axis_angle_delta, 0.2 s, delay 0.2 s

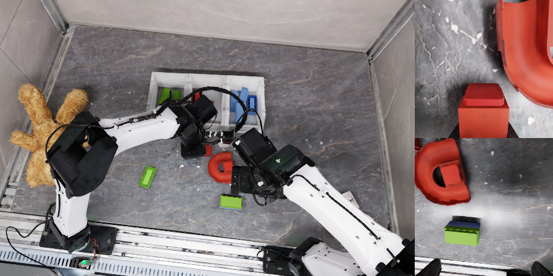R 171 -154 119, 9 7 -99, 3 -100 -6, 89. L 296 7 18, 2 -20 -98, -99 -13 0, 31. Camera -28 -41 878, 39 3 -92, 11 -99 2

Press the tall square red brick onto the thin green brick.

right position: 2.1 -4.9 4.0; rotation: 0.11 -0.73 0.67 4.8; gripper: 9.0
left position: -2.5 -1.5 9.1; rotation: -0.55 -0.84 -0.01 17.1; gripper: 1.8
